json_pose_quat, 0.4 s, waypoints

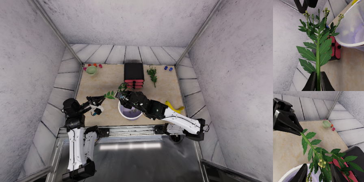R 213 69 349, 53 72 -45, 85 -43 31, 40. L 225 205 285, 58 -80 -15, -48 -18 -86, 7. Camera 3 18 900, 40 -8 -91, -5 -100 6
{"right": {"position": [0.213, 0.069, 0.349], "rotation": [0.149, -0.682, -0.510, -0.502], "gripper": 0.040}, "left": {"position": [0.225, 0.205, 0.285], "rotation": [0.037, -0.409, 0.640, -0.650], "gripper": 0.007}}

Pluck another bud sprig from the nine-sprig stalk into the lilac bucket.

{"right": {"position": [0.225, 0.083, 0.343], "rotation": [0.144, -0.687, -0.505, -0.503], "gripper": 0.041}, "left": {"position": [0.226, 0.206, 0.285], "rotation": [0.037, -0.409, 0.640, -0.649], "gripper": 0.000}}
